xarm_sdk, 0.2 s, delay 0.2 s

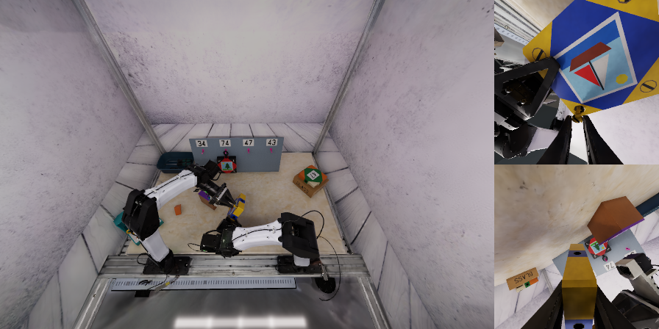R 176 11 134, 85 1 -52, 29 83 49, 30. L 212 5 213, -42 -78 -46, 90 -44 -6, 14. Camera -142 -67 893, 66 0 -75, 0 -100 0
right.set_servo_cartesian([175.6, 11.0, 134.4, 137.1, 44.6, 127.5])
right.set_gripper_position(294)
left.set_servo_cartesian([211.8, 5.3, 212.7, -172.4, 62.2, 70.5])
left.set_gripper_position(136)

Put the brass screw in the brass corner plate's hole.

right.set_gripper_position(0)
left.set_servo_cartesian([210.0, -4.1, 211.0, -172.1, 62.2, 68.9])
left.set_gripper_position(0)
